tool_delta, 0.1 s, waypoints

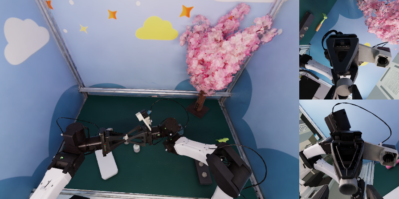R -91 553 289, -95 -13 -27, -29 58 76, 51. L -114 547 283, 95 14 28, -5 -81 59, 22. Camera 860, 0 73 68, 100 0 0

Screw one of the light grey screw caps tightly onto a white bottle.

R498503464499501501501 L502506484500500500478
